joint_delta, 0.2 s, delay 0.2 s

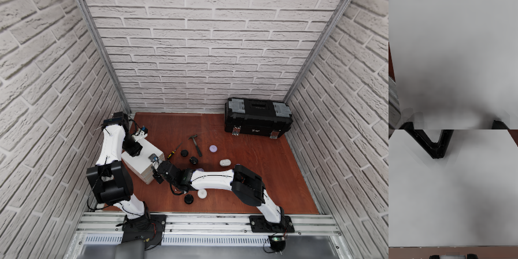R joints 73 127 93 8 19 8, 238 274 121, 55 70 -45, 79 -62 1, 20. L joints 17 93 86 -75 0 52, 308 394 161, 11 3 -99, -59 -80 -9, 60. Camera -121 81 877, 63 -1 -78, 0 -100 2

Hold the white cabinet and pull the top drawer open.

R517435393539514508494 L502504494496507501499
